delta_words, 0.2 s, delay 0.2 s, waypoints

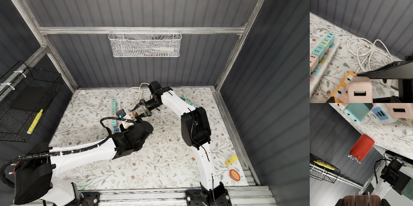R -120 620 427, -88 36 -31, 48 60 -64, 39. L -123 591 386, -22 29 93, 88 -34 32, 61. Camera 793, 0 77 63, 100 0 0

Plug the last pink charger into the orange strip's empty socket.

R right 1 up 1 tipaway 0 close 14 L left 1 down 6 away 7 cw 1 tipright 1 open 1
